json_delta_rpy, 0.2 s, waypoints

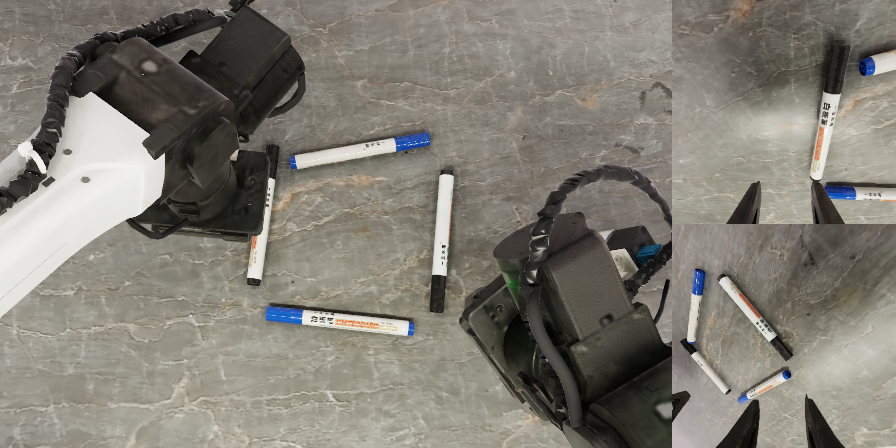R 247 -122 102, 30 25 -92, -64 -67 -39, 32. L 313 119 69, -3 2 -100, 2 -100 -2, 34. Camera 163 -5 751, 22 2 -98, 11 -99 0

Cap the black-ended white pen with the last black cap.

{"right": {"position": {"x": 0.2, "y": -0.2, "z": 0.3}, "rotation": {"roll": 0.0, "pitch": -0.1, "yaw": -0.3}, "grip": 0.36}, "left": {"position": {"x": 5.3, "y": 13.1, "z": 23.7}, "rotation": {"roll": -1.3, "pitch": -1.8, "yaw": -0.7}, "grip": 0.38}}
